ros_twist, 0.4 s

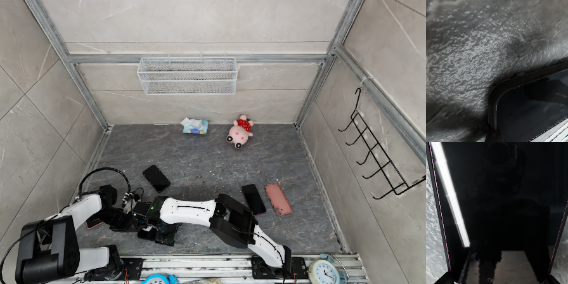R 120 106 26, -1 -1 -100, 99 -17 -1, 65. L 140 251 20, -10 -49 -86, -15 -85 50, 1. Camera -117 -57 888, 64 -1 -77, -1 -100 0

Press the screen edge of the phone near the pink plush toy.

right_twist: {linear: {x: 0.000, y: 0.001, z: 0.001}, angular: {x: 0.01, y: 0.01, z: 0.00}}
right_gripper: {position: 0.064}
left_twist: {linear: {x: 0.002, y: 0.000, z: 0.002}, angular: {x: 0.00, y: 0.00, z: 0.00}}
left_gripper: {position: 0.014}
